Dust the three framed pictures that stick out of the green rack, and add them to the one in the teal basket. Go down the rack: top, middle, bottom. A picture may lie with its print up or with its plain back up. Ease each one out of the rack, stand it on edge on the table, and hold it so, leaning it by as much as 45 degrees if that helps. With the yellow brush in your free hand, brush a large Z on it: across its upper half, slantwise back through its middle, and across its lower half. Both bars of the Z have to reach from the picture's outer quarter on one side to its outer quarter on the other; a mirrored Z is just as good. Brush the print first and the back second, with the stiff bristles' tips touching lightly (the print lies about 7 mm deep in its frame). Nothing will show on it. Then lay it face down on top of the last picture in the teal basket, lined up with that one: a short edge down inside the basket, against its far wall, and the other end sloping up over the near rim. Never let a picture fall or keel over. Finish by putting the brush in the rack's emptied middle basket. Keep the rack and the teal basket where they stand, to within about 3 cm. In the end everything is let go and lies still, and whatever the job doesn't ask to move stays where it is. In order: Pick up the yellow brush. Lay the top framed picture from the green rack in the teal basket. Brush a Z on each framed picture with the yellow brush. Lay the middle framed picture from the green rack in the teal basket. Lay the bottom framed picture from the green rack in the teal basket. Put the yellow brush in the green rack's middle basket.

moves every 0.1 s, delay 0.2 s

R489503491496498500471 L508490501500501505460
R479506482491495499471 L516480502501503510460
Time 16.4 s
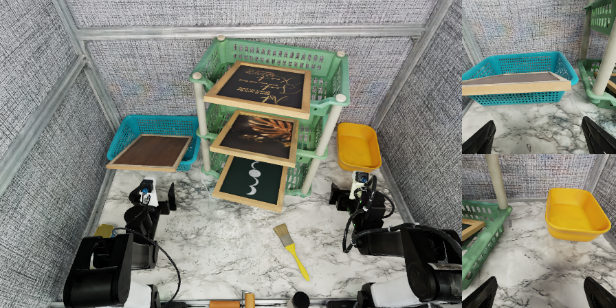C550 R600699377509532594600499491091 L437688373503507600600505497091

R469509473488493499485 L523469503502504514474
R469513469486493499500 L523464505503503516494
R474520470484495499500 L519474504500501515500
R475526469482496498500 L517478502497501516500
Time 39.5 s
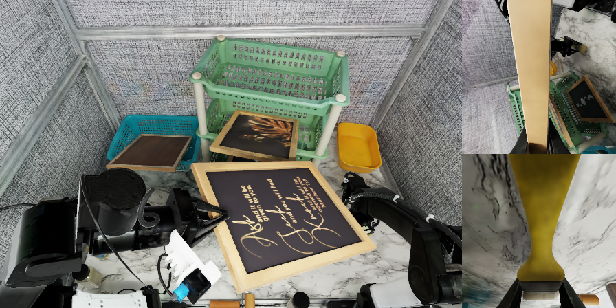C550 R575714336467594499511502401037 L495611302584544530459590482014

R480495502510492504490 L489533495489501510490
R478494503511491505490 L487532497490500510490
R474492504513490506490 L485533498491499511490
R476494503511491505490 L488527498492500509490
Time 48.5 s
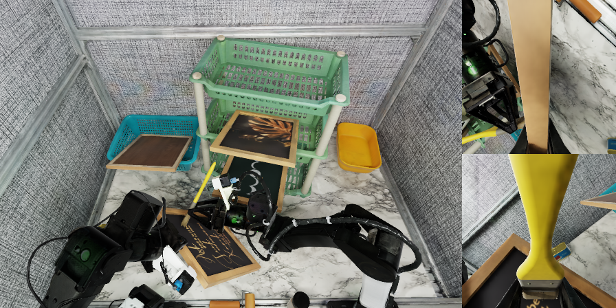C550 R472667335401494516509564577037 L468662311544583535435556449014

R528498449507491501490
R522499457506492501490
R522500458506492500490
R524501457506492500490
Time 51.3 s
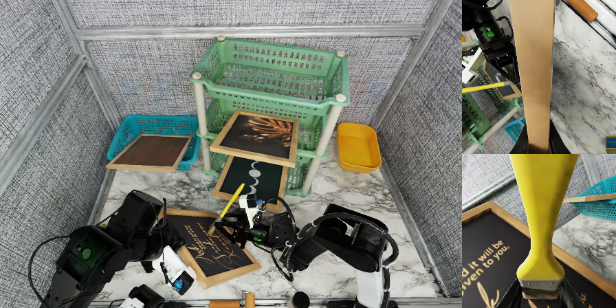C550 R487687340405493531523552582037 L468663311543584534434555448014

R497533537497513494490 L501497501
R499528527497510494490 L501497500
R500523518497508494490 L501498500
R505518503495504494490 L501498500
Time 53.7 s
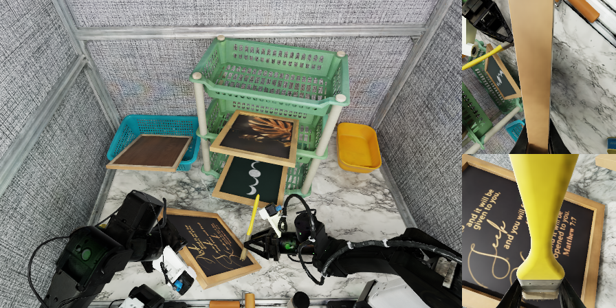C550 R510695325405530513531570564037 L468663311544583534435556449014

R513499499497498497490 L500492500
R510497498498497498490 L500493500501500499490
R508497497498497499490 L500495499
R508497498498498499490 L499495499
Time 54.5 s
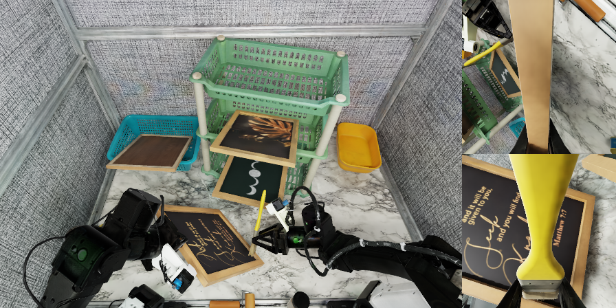C550 R516694328406532512532571562037 L469659312546581536436559450014

R502500494 L498500497
R502500495 L498500498
R502499495 L498500498
R502499495 L499500498
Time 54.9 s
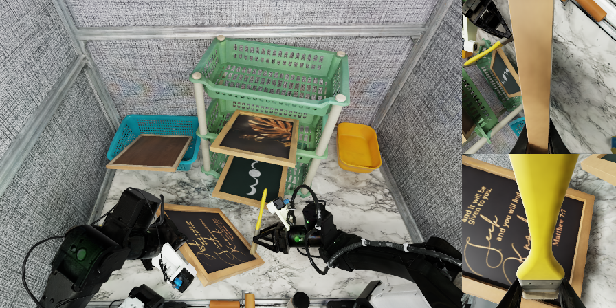C550 R516694328406532511532571562037 L469659312546581536436558450014

R502499496
R501500497
R501502498
R501502499
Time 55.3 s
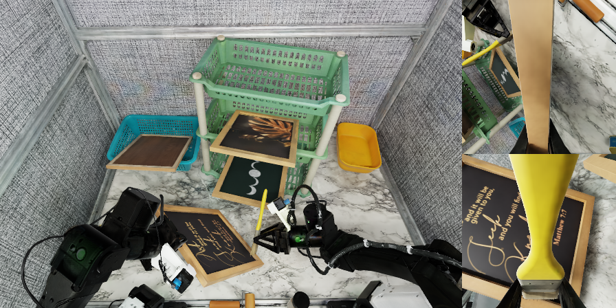C550 R516693327406532510531572562037 L468659312545582536436558449014

hold
hold
hold
R508493500501498500490
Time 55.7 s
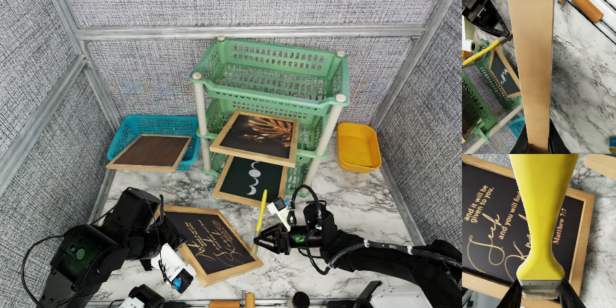C550 R516693327406533510532572562037 L468659311545582535436558449014

R515484499501497500490
R524474498501495500490
R526469495500493500490
R528471491498491499490
R529476485496491498490
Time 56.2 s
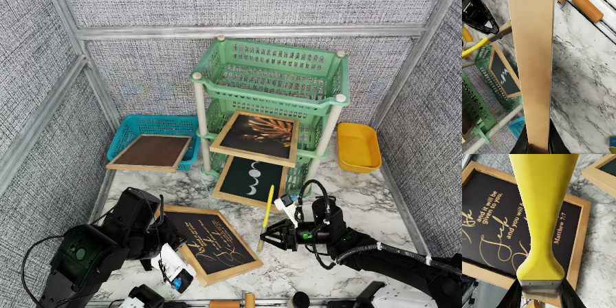C550 R523684329405530511530570565037 L468659311545582535436558449014

R523486483494491497490
R522485481494492498490 L503494499501499499490
R523482481494492499490 L506488498502499499490
R520483484495494500490 L506487498
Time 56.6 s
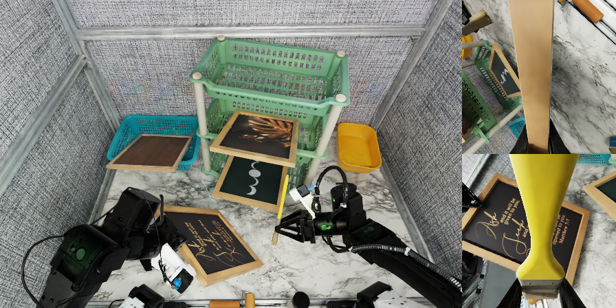C550 R531675328405530507526569568037 L468659311545582535436558449014

R521477482496494502490 L509482497502498498490
R522474480495494503490 L511478497502496498490
R524468479495496505490 L514470496501490493490
R523464477495496506490 L515464498498482487490
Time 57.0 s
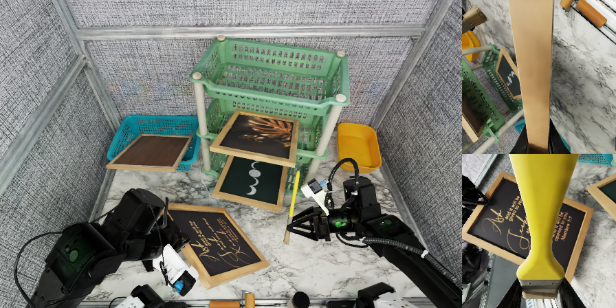C550 R540665326404529506525569568037 L474651308549580535435561454014

R519466474494496507490 L509464502497475482490
R516468474493496507490 L505466505497472480490
R512472475492497508490 L500478508486461476490
R509475477491498508490 L498487511476452472490
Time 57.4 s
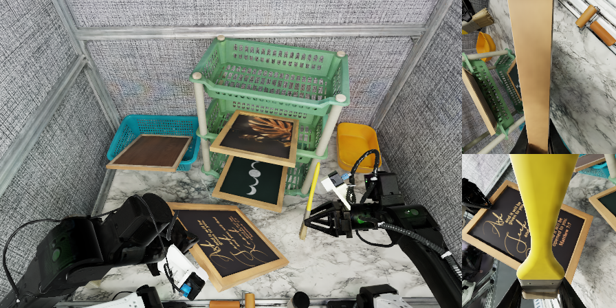C550 R546655324404525507523567570037 L478642305556574537448566446014

R504483481492498507490 L496492513467444468490
R501489485493497506490 L497494513464442466490
R499495490493498505490 L498494510462442465490
R499496494493499504490 L499494509461442464490
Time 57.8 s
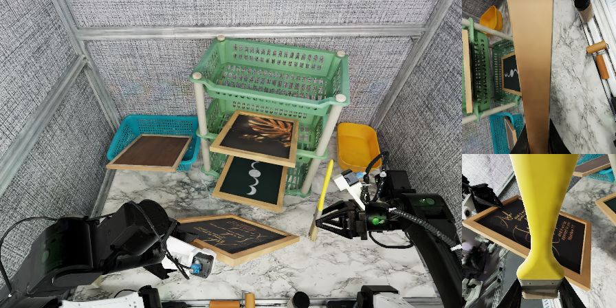C550 R549649320403522505520569570037 L478640305556572541495552415014

R499495496494499504490 L499494509461441463490
R499495496494499504490 L499494509460441463490
R494496502496498502490 L499494510461441463490
R489498508499497500490 L499494510461441464490
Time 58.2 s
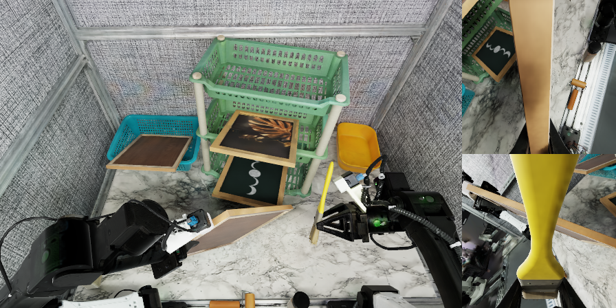C550 R549649318402520503517572567037 L478640305556572541558501419014

R482499514502496499490 L499494509461441463490
R477501519503495498490 L499494509461441463490
R471504524503497497490 L498494510461441464490
R466506530504499496490 L498494510461441464490
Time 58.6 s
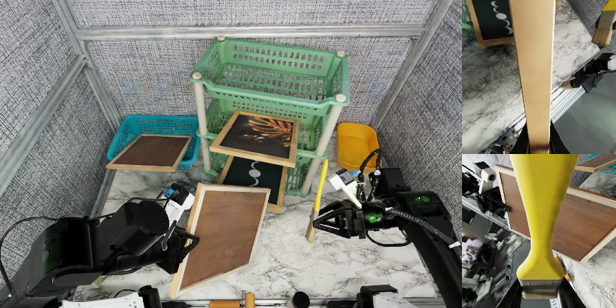C550 R544647319402519497512572569037 L478640305556572541582458462014

R461508533505502497490 L499501506466454474490
R458506535506505498490 L501507502471468483490
R466503532506507499490 L501508501479481491490
R464500532506509501490 L497516504483485496490
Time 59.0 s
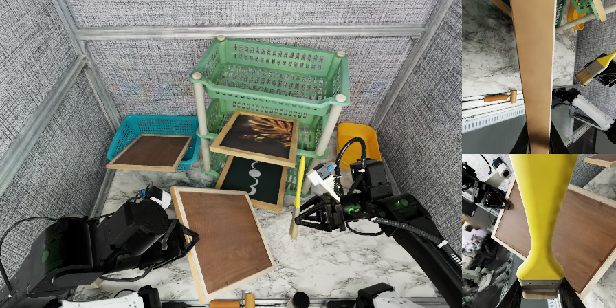C550 R533650323403521489508571570037 L478640305556573540572434520014

R461500531507510503490 L492522507486486498490
R459502527506510504490 L489525509488487499490
R458502528506511505490 L486527510491490502490
R457499529507512507490 L485525510495494503490
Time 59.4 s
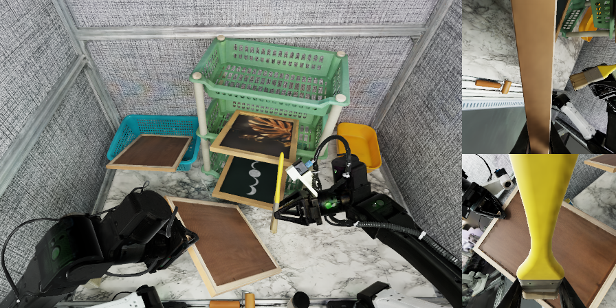C550 R521652327403521490508570571037 L477646307551579535565438544014

R454498528507512509490 L483524509498498504490
R467496524506512508490 L489518505500501504490
R468495523506513510490 L491515504501503504490
R465493523507513512490 L492514503502504504490
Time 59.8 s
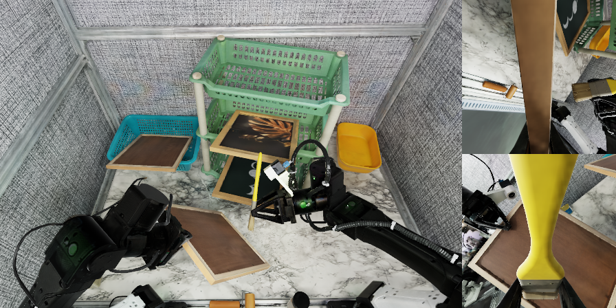C550 R508655331402519494508569572037 L471652311545582535561443555014

R456497522506513513490 L488517505501502504490
R466497520505512511490 L490515505502502504490
R468495520505513512490 L494514502502503503490
R469490520505514514490 L499514500501504502490
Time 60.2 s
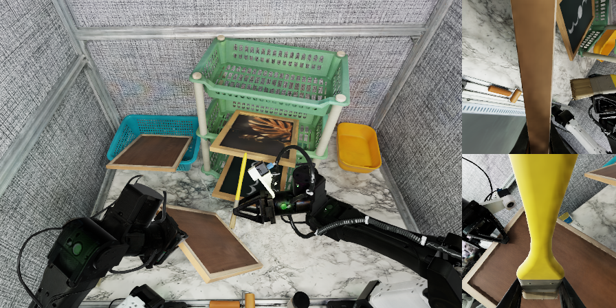C550 R497659333401515497508568573037 L468655312543583535562444555014

R466492518505513515490 L500514500501503501490
R472491516504512514490 L500512502
R478485517505512514490 L501509504
R482479516505511514490 L501507504
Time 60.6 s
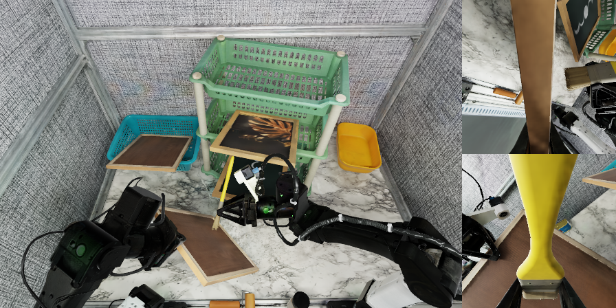C550 R487663335401510502508569572037 L468659311543584533564446554014

R483479514505511514490 L501506504
R484479513504510513490 L501507503
R487480512504509512490 L500507503
R489480512504509512490 L500507503
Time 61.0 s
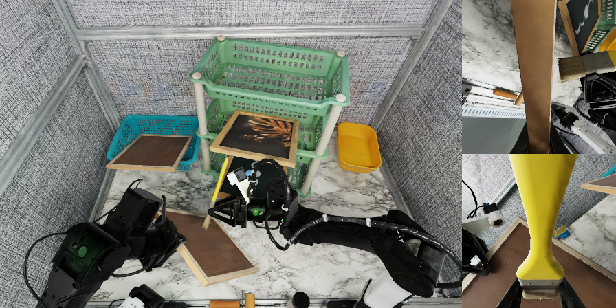C550 R483664336400505506508568573037 L468660311543584534564445554014

R490481512504509512490 L500507502
R491481510503508511490 L500506502
R493481510503507510490 L500508502
R496479509503507509490 L500509502
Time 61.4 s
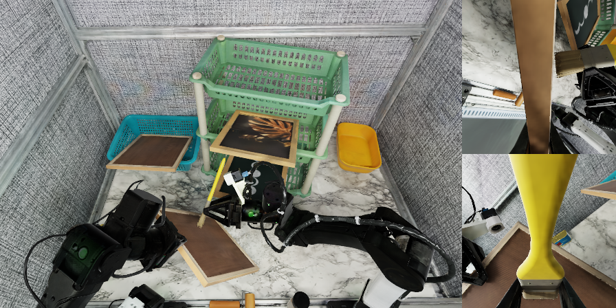C550 R480665337400502508507568573037 L468660311543583535564445553014

R498480509503507509490 L501508502
R498482508502507508490 L501507502
R498483508502506508490 L500506503
R498483507502506508490 L500506503
